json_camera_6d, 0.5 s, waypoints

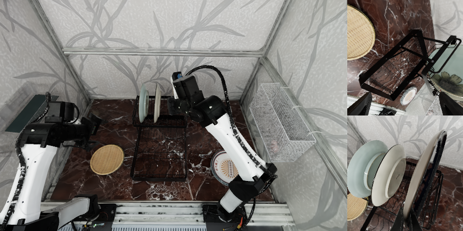R 2 -59 674, -34 -20 92, 93 -21 30, 7. L -309 69 688, 33 8 94, 40 -92 -6, 94. Camera 883, 1 -64 -77
{"right": {"position": [0.002, -0.059, 0.674], "rotation": [-0.135, -0.956, -0.261, 0.931, -0.213, 0.298], "gripper": 0.007}, "left": {"position": [-0.309, 0.069, 0.688], "rotation": [-0.859, -0.393, 0.329, 0.396, -0.916, -0.060], "gripper": 0.094}}

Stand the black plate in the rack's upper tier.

{"right": {"position": [-0.029, -0.073, 0.672], "rotation": [-0.044, -0.969, -0.241, 0.865, -0.158, 0.475], "gripper": 0.000}, "left": {"position": [-0.308, 0.076, 0.688], "rotation": [-0.852, -0.391, 0.349, 0.404, -0.914, -0.039], "gripper": 0.095}}
